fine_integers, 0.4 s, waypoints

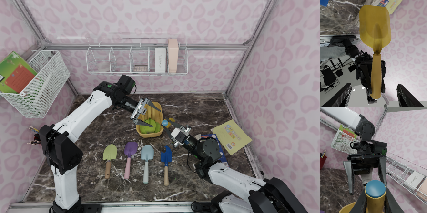R 278 -84 304, 57 77 30, 62 -64 46, 25. L 320 -36 284, -31 -87 -39, 70 -48 52, 68. Camera -45 -59 803, 64 -1 -77, -1 -100 0
27764,-8357,30428,-12660,-11098,-22374,2476,32041,-3627,28420,19667,6408,-8370,6821

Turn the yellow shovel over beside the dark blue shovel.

27769,-8355,30414,-12658,-11097,-22375,0,31227,-8309,26624,19698,6403,-8159,6854
